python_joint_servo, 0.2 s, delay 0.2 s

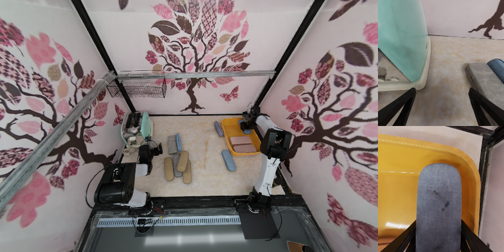R joints -13 133 111 -46 0 -19, 527 -430 62, 38 -9 -92, 7 -99 13, 61. L joints 3 89 20 44 2 -2, 375 317 71, 90 1 -43, 3 -100 4, 94. Camera -57 60 801, 64 -1 -77, -2 -100 -1
right.servo_j([-0.227, 2.317, 1.944, -0.800, 0.004, -0.333])
right.gripper.move(0.061)
left.servo_j([0.048, 1.554, 0.343, 0.763, 0.035, -0.039])
left.gripper.move(0.094)

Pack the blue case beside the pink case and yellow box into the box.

right.servo_j([-0.230, 2.324, 1.839, -0.643, 0.003, -0.337])
right.gripper.move(0.019)
